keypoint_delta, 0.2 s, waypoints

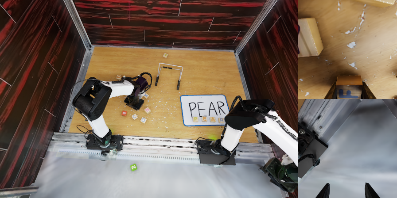R 490 714 17, 0 100 0, 62 0 -78, 49. L -88 873 399, -1 100 0, 86 1 -50, 29. Camera 889, 0 89 46, 100 0 0

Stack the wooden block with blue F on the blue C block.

R500500500497500503503500496 L499450491475500513527500487
